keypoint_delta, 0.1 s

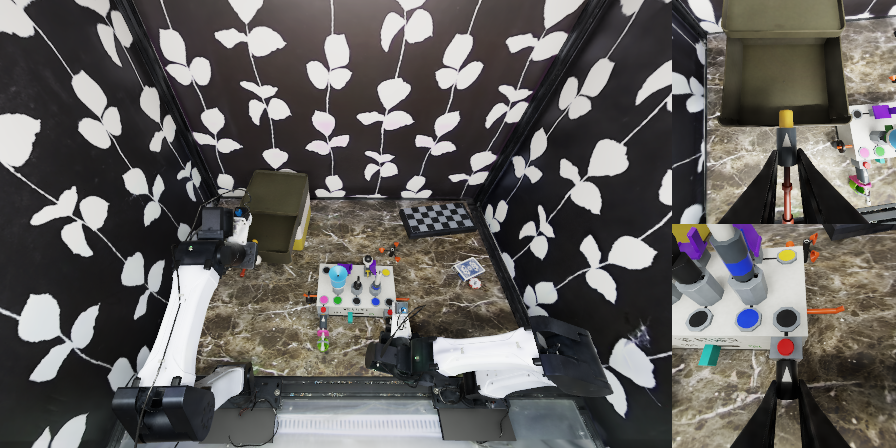R 173 817 274, -4 68 73, 100 6 0, 21. L -232 638 414, 7 83 55, 99 -1 -11, 21. Camera 886, 1 77 63, 100 -1 0

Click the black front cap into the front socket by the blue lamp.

R500500500510501500490499500 L500487501484490515516489511
